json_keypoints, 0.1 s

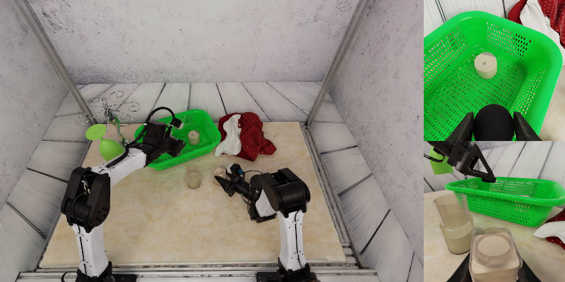R 392 -96 72, 63 78 -8, 78 -63 -2, 43. L 519 83 135, 66 -42 -62, -54 -84 0, 42. Camera -106 -59 898, 64 0 -77, -1 -100 -1
{"right": {"points": [317.2, -188.7, 81.6, 367.9, -75.8, 72.9, 416.9, -115.5, 72.0]}, "left": {"points": [439.8, 133.9, 208.9, 502.7, 57.0, 134.9, 535.9, 108.8, 134.9]}}

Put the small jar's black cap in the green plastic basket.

{"right": {"points": [318.2, -190.4, 78.3, 361.3, -71.3, 68.5, 425.9, -123.9, 67.1]}, "left": {"points": [470.7, 140.6, 188.0, 549.2, 91.9, 110.7, 557.8, 109.9, 110.7]}}
